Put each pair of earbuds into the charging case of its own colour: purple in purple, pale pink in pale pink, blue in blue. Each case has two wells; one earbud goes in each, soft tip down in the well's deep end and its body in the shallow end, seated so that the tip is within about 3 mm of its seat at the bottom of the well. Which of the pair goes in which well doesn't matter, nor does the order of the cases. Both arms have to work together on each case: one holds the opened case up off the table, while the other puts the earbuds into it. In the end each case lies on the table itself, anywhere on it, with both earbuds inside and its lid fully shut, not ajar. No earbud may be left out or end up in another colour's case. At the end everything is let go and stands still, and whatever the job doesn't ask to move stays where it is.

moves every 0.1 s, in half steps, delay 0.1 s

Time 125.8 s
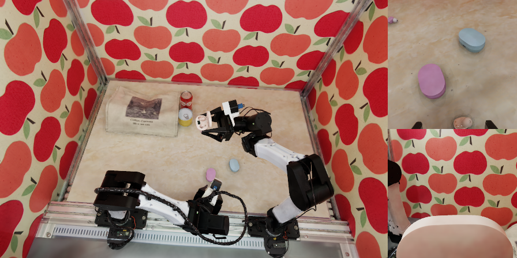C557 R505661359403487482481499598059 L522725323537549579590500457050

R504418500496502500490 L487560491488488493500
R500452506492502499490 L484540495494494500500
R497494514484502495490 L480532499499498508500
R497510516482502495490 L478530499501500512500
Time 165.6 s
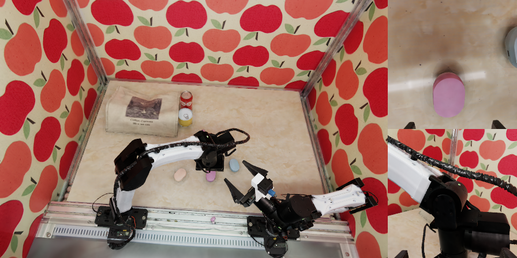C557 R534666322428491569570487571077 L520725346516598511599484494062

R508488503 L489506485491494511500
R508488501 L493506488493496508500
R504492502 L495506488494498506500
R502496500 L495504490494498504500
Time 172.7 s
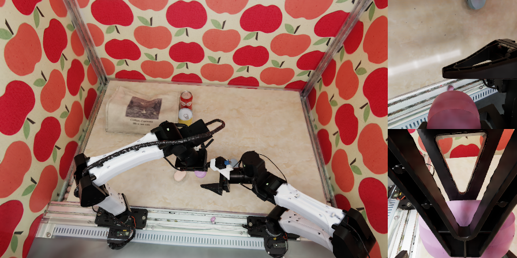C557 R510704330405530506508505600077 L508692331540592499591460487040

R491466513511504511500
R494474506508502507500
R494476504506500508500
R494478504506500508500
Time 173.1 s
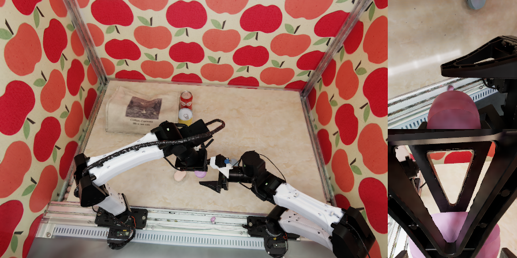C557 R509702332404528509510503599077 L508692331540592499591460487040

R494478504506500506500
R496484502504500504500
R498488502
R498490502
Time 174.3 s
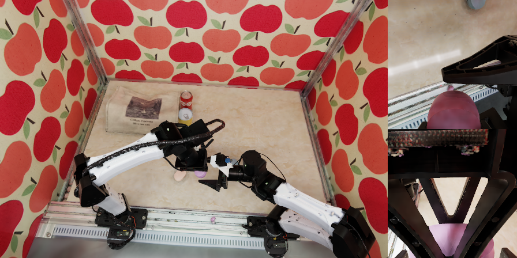C557 R508699333404525510510500599070 L508692331540592499591460487040

R500502500500500500482
R500502500500500500488
R500500500500500500488
R500500500500500500488
L498502500498500500514
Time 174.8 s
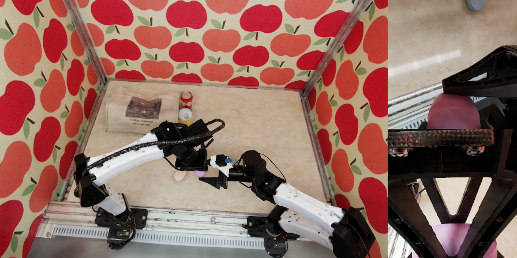C557 R508699332404525510510501599058 L508692331540592500591460487040

L498502500498498500513
L498502498498500500509
L498500500
hold
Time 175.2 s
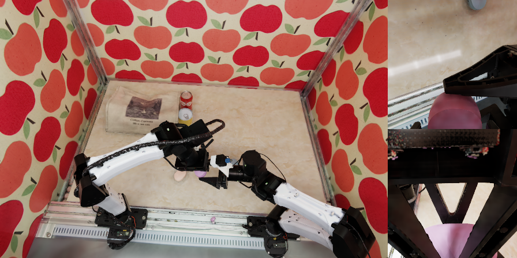C557 R508699333404525510510500599058 L508693331540592500591460487052

hold
L492476503
L482454503
R508502499500496500490 L488452505503504492525
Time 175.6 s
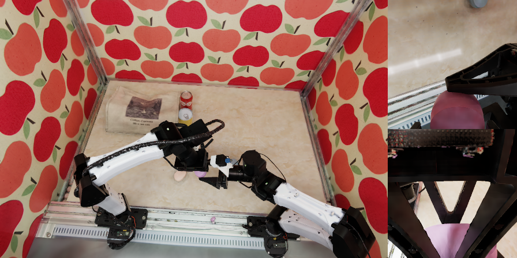C557 R508699333404525510510500599058 L506691331539592499591461488052

R514502499498494500490 L500462504507512482525
R517500485498480500490 L520470503514524467513
R520496471498470502490 L540458505523536452500
R545468507507482512490 L526454506540546433500
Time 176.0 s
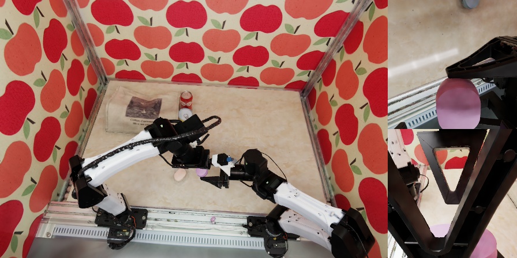C557 R510699333403525507507502600058 L506688332545589498588455482077

R569438550515496523490 L504456508555552418500
R556428559522504531490 L482460507573554411500
R524428537526496536490 L487446509586556404500
R469452482520478537490 L507432510602556405500
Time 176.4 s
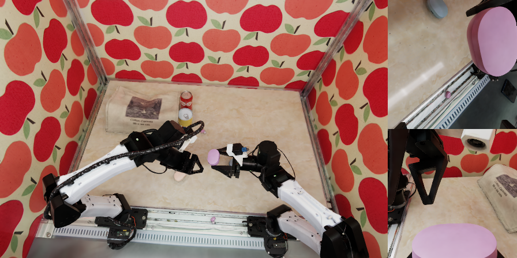C557 R519692342402514512512497599058 L502690332570571502564438456077

R445476455510470537490 L516424507613556411500
R432508440498468530490 L520420503621552416500
R436518446492470527490 L514418501625546420500
R456518465491482519490 L508436499616536433500
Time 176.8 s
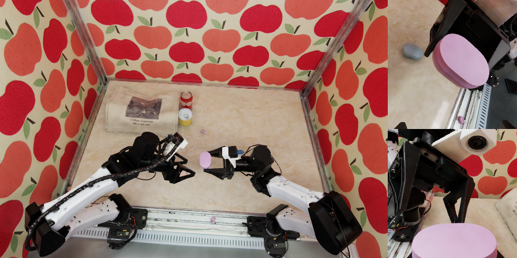C557 R509692337400500496496497600058 L501689333592538508528449419077

R473516478493490512490 L502450498605528443500
R489502489499498510490 L502458496582520459500
R500500494500500506490 L502464498560514468500
R504504498 L504456496543510475500
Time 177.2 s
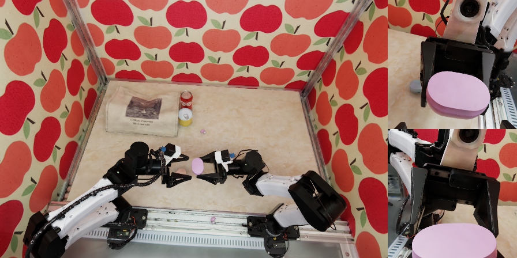C557 R503694333401494488488500599058 L500689333598516507510480402077

R504510498 L502458498531506482500
R504514500 L502462498521504485500
R504516500494502498490 L502466498517504489500
R502516500494502498490 L502470498513502489500
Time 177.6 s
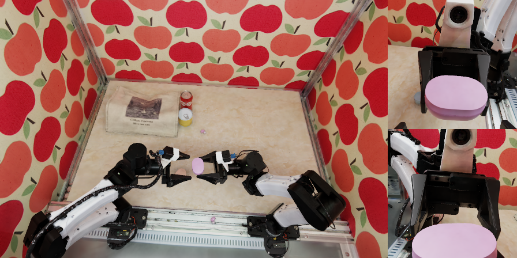C557 R503693332401493488488499599058 L501687333599510505506490401077

R502512502 L500474498511502491500
R500504502 L500476498509502491500
L500482498508502494500
L500490500
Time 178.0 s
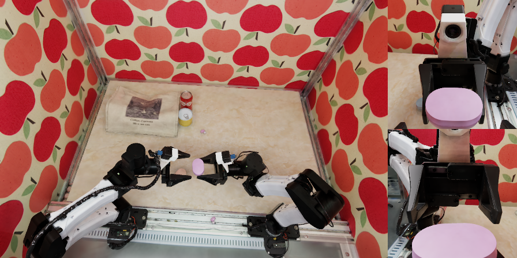C557 R503695332401493488488501599058 L501684333600507505505494400077

hold
hold
hold
hold
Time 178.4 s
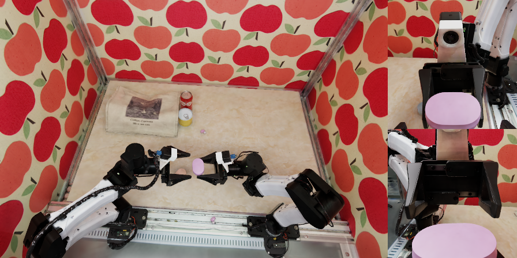C557 R503695332401493489489501599058 L501683333600505504505496400077

L508498507502496500500
L517492513506492500500
L531488512508494499500
L539482508508498499500
L539486508506498500500
L534488506506498498500
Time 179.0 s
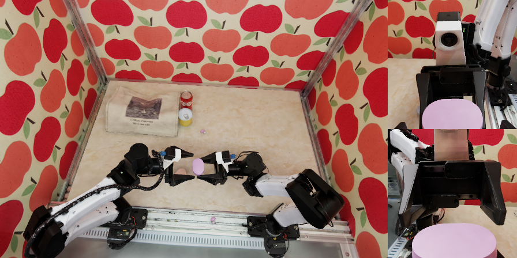C557 R503695332401493489489501599058 L505684333600506504504498400077

L526494504
L522496503504498498500
L516494505
L510494503
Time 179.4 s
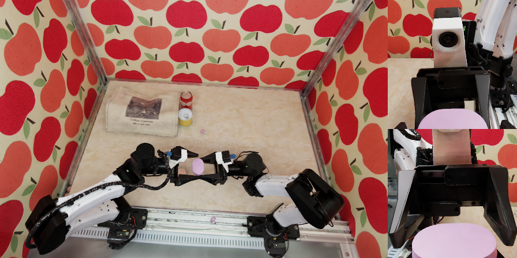C557 R503695332401493489489501599058 L508685333600507503503498400077

L508492503
L506492502
L506492502
L506494502
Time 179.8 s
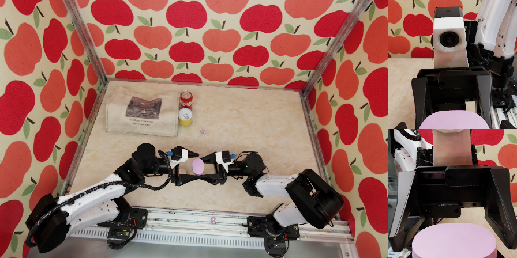C557 R503695332401493489489501599058 L509685333600507504504498400077

L504494502
L504494504
L502492504
L502494502
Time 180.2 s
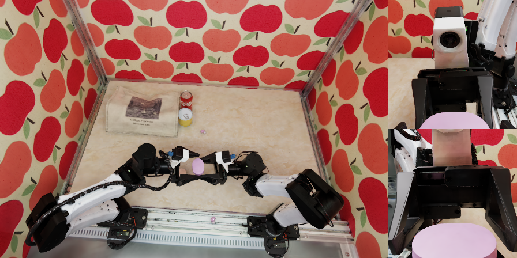C557 R503695332401493489489501599058 L509685333600507504504499400077

L500496500
hold
hold
L500500498500500500495
L500500498500500500495
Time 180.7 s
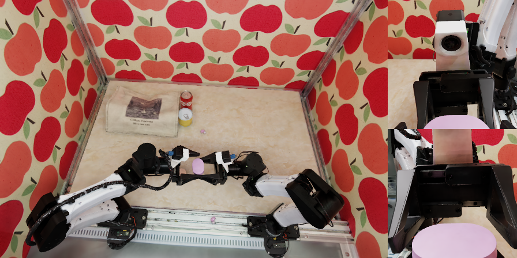C557 R503695332401493489489501599058 L509684334600507505505499400076

L500500498500500500495
L500500500500500500495
L500500500500500500495
L500500500500500500495
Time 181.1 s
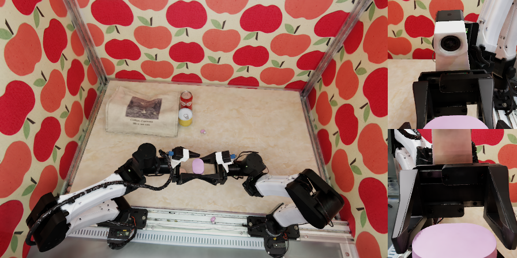C557 R503695332401493489489501599058 L509684333600507504505499400069

L500500500500500500495
L500500500500500500495
L500500500500500500495
L500500500500500500495
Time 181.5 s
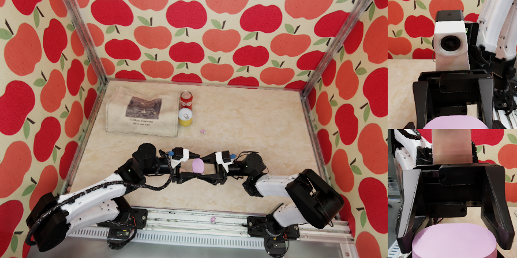C557 R503695332401493489489501599058 L510684333600507504505499400062

L500500500500500500495
L498500500498500500495
L498500500500500500495
L498500500500500500495
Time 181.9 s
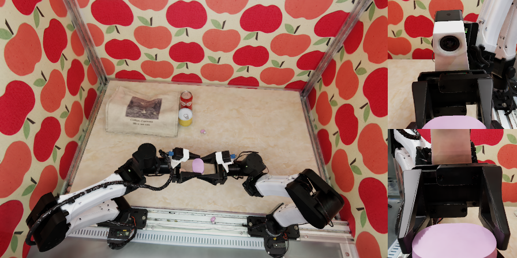C557 R503695332401493489489501599058 L510684333600507504504499400059

L500500500499500512509
L502500498498498524500
L502500498497498540500
L504500498497498550500
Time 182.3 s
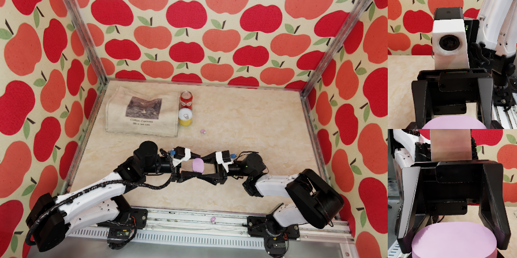C557 R503694333401492489489501599058 L510684333599513504504499400059

L504502500498496562500
R500506500 L504506502496496568500
R500506500 L504508500499496572500
R500506500 L504510500499498574500
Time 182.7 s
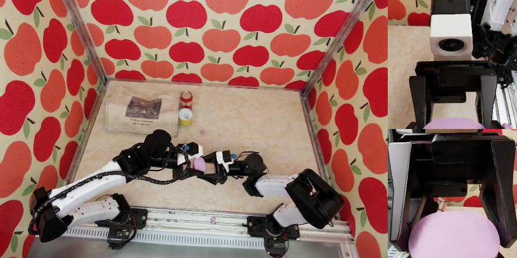C557 R503694333401492489489500599058 L512682334590543505507498400059

R500506500 L502512500500498570500
R500506500 L502514500500498566500
R500506500 L500514500500498558500
L500510500499498550500
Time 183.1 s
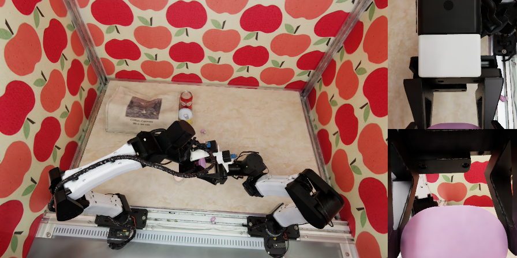C557 R503694333401492489489501599058 L515681334570571505507499400059

L502510500498498538500
R500496500 L500518498498498532500
R500492500 L496534494496498528500
R500490502 L496534492493498522500
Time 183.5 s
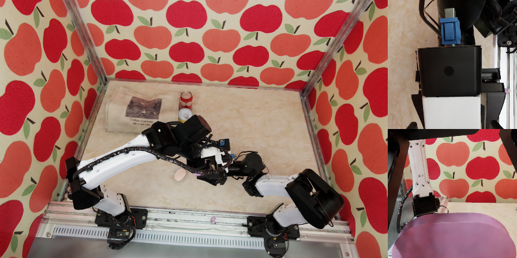C557 R503696332401494488488503599058 L520679335560580507507503400058

R502490502 L496528492495498516500
R502490500 L498520494495498512500
R502492500 L498518494495498510514
R500492500 L496520494495498510511
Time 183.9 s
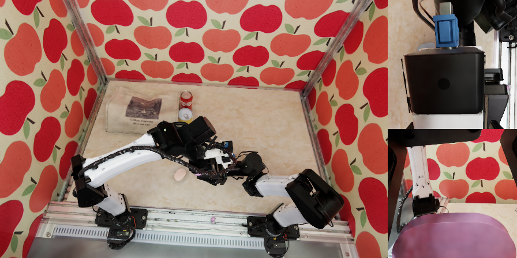C557 R503695332401494488488502599058 L520680335556582507507503400064

R500494500 L494522494495498510505
L494522492493498510500
L494522494493498508500
L494522492493498508500
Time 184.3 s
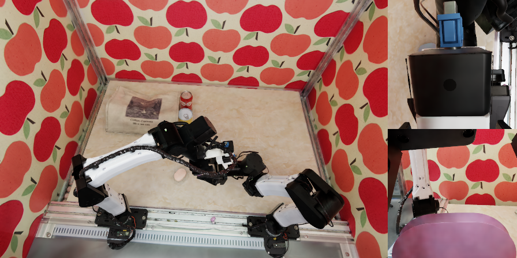C557 R503695332401493488488501599058 L520680335556583507507503400070

L484502493495498508500
L475484492496498506500
L469466492
L468454494
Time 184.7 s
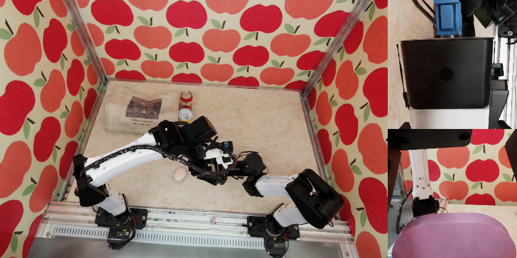C557 R503695332401493488488501599058 L519679334553584506508502400070

L472468496
L478482497
L484496497
L488496499
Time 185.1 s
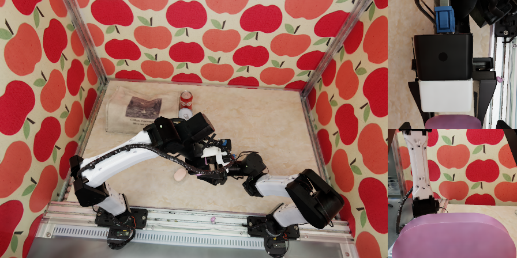C557 R503695332401493488488501599058 L517676333553585505508501400070

L490494501
L492492501
L492492503
L494492500
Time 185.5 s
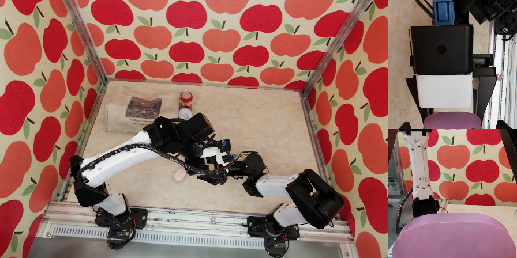C557 R503695332401493488488501599058 L516676333552585505508501400070

L496492500
L498492498
L500496498
hold
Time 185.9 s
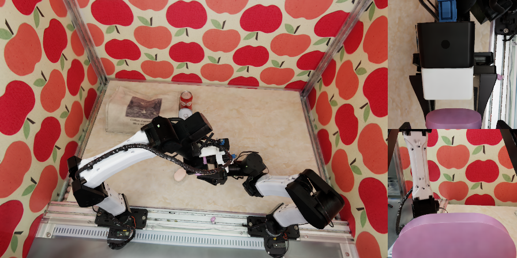C557 R503695332401493489488501599058 L515675333553585506509501400070

hold
hold
R512502507498504498490
R523504513498506498490
R548504531498516498490
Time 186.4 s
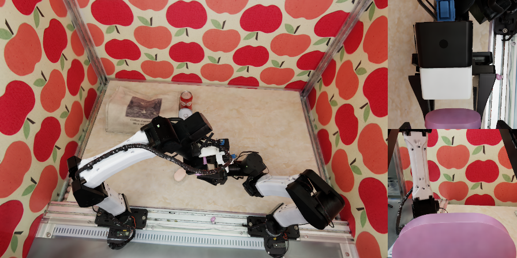C557 R503694332401493489489501599058 L515675333553585505508501400070

R569510546498524498490
R567512542496524496490 L513500483499520488480
R552512529496518496490 L528498464500540474480
R527512510496506496490 L516526437502558466489
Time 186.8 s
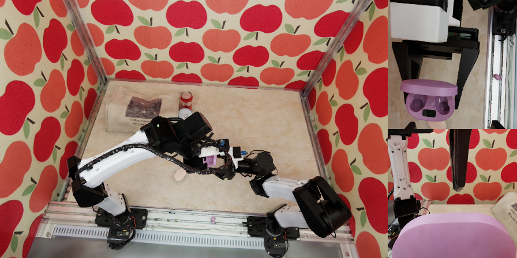C557 R513693340400492503503499600058 L516675332555584503504501400056

R514518503494502496490 L501554416502566462500
R506520498494498496490 L500580412503566460500
R506520498494498496490 L513586417505564456500
R506518500494498496490 L542598431505558456500
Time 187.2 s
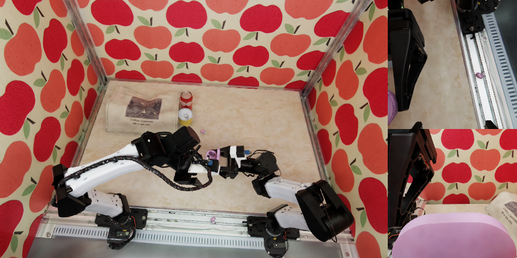C557 R515692341400492505505498600058 L513686320564576485477500403050

R504518500494498496490 L560608440505552458500
R504516500494498498490 L571618443505548460500
R502512498 L571624447504546462500
R502504500 L557636448498540474500
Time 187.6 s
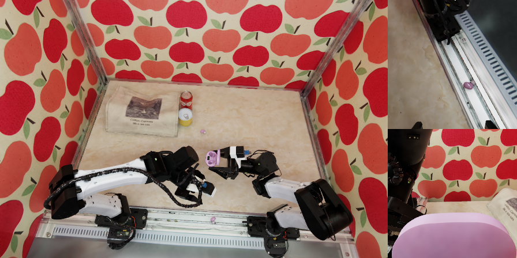C557 R516695341400493505505501600058 L517707310567567469455504411050

R500494500 L539642447495536482500
R500494500 L521614455495528488500
R500494500 L510586461496522492500
R500496500 L510540473497514492500
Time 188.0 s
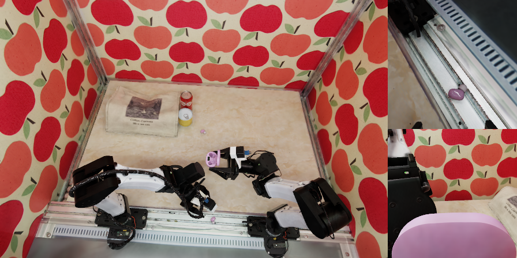C557 R516695341400493504504501600058 L520731304563565457442502419050

L509518479497510492500
L501512482498508496500
L495514482498506498500
L491518483496506502500
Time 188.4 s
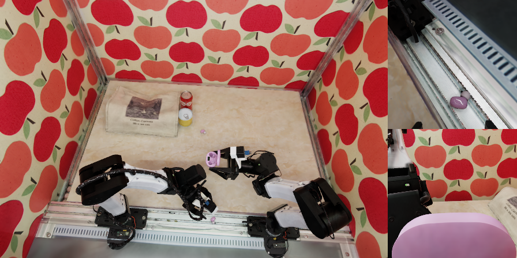C557 R516695341400493504504501600058 L523732303564562455440505420050

L489520481496506504500
L489518485496504504500
L493512490
L496504496
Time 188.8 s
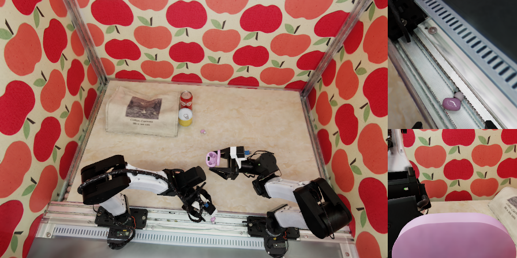C557 R516695341400493504504501600058 L522734301563562453438504422050

hold
hold
hold
L506506500500504502500
L512510501498508504500
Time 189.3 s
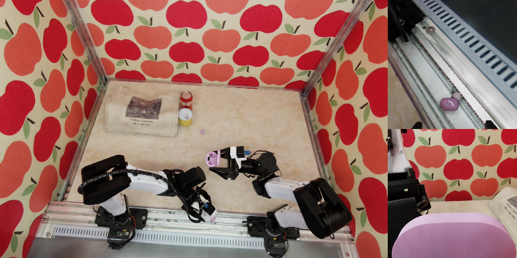C557 R516695341400493504504501600058 L522734301563562453438503422050

L520518499498512506500
L528518496498514506500
L528520492498514506500
L523524487497512508500
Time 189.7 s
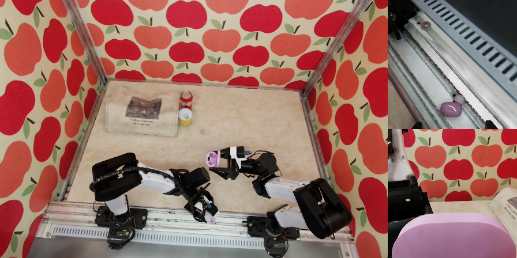C557 R516695341400493504504501600058 L524738300558564449434500425050

L517520487497510508500
L515514489499506508500
L512504495500504504500
L506502500
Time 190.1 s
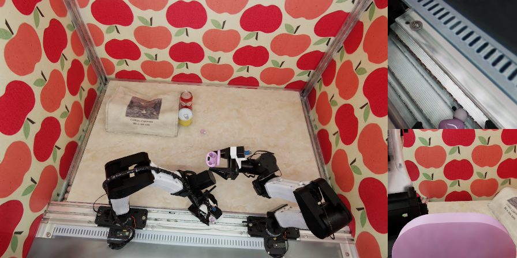C557 R516695341400493504504501600058 L527742298553564445430497429050

L502502504
L502502504
L502502504
L502502504
hold
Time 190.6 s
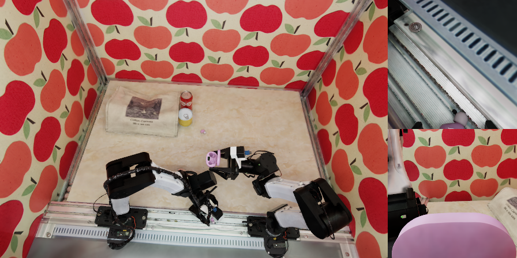C557 R516695341400493504504501600058 L527742297553565445430496429050

hold
hold
hold
hold
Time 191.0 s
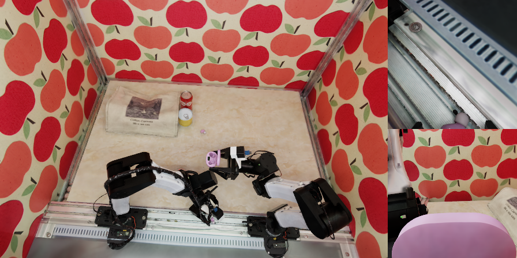C557 R516695341400493504504501600058 L528742298552565444430496429050

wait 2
L498502506
L497502508
L497502508500500502466
L496502504500500502466
L496502502500500502481
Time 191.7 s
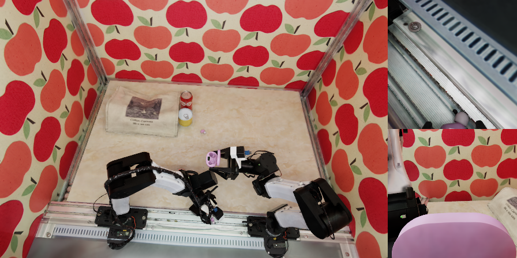C557 R516695341400493504504501600058 L528742298551565444429496430027

L496502504
L498502504
L498502502
L480506507503494514506
